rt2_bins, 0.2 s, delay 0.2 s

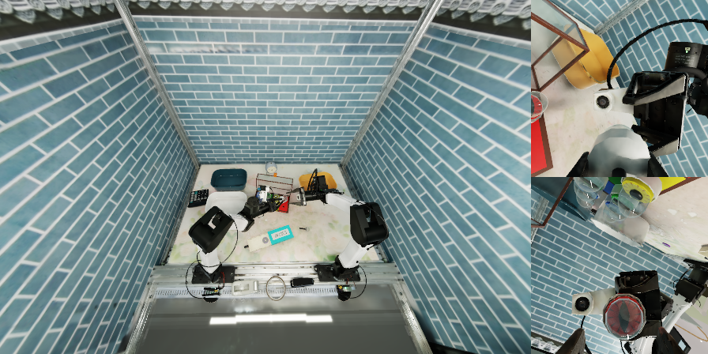R 341 -82 157, 3 96 -27, -87 -11 -49, 54. L 328 -33 153, 47 -88 -11, -43 -33 84, 40. Camera -107 61 891, 63 -1 -77, -1 -100 1

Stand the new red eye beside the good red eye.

0 127 130 127 127 128 127 107 128 128 128 128 128 128 174
